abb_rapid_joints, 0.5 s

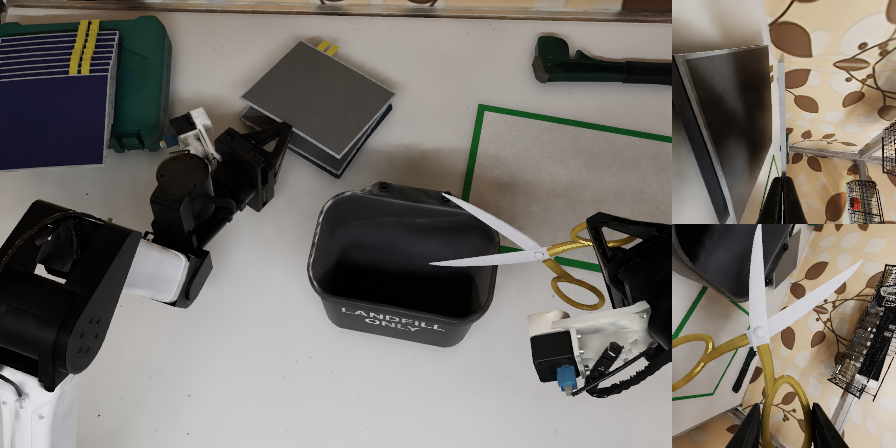R joints 11 46 59 -44 -11 -107, 257 -222 298, 79 35 -51, 39 36 85, 35. L joints -19 129 54 63 15 -87, 496 90 65, 81 -56 -18, 16 -9 98, 2. Camera 14 -22 908, 39 4 -92, 2 -100 -4
T_ROB_R: MoveAbsJ [10.6,46.2,58.7,-43.9,-10.9,-106.9], vmax, fine, tool0;
T_ROB_R: g_MoveTo 35.3;
T_ROB_L: MoveAbsJ [-18.8,129.1,54.2,63.5,15.0,-87.2], vmax, fine, tool0;
T_ROB_L: g_MoveTo 2.1;

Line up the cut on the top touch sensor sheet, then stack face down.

T_ROB_R: g_MoveTo 0.0;
T_ROB_L: MoveAbsJ [-19.2,130.5,54.3,64.3,12.8,-87.3], vmax, fine, tool0;
T_ROB_L: g_MoveTo 0.0;
